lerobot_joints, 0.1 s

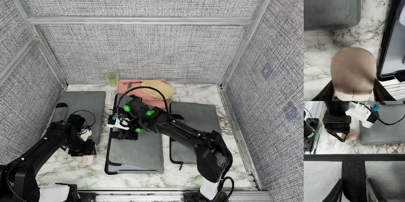R joints 47 103 87 -38 -30 -34, 248 91 188, -2 71 -71, 100 2 -1, 35. L joints -4 76 48 -62 9 -5, 199 261 74, -1 -16 -99, 2 -99 16, 56. Camera -116 -54 887, 63 0 -78, 0 -100 0
{"right_j1.pos": 47.3, "right_j2.pos": 102.9, "right_j3.pos": 86.7, "right_j4.pos": -38.2, "right_j5.pos": -30.2, "right_j6.pos": -34.3, "right_grip.pos": 38, "left_j1.pos": -4.4, "left_j2.pos": 75.6, "left_j3.pos": 47.9, "left_j4.pos": -61.6, "left_j5.pos": 9.0, "left_j6.pos": -5.5, "left_grip.pos": 61}

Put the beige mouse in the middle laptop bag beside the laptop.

{"right_j1.pos": 47.3, "right_j2.pos": 102.9, "right_j3.pos": 86.7, "right_j4.pos": -38.2, "right_j5.pos": -30.2, "right_j6.pos": -34.3, "right_grip.pos": 22, "left_j1.pos": -7.7, "left_j2.pos": 75.6, "left_j3.pos": 49.3, "left_j4.pos": -59.0, "left_j5.pos": 18.7, "left_j6.pos": -12.6, "left_grip.pos": 47}
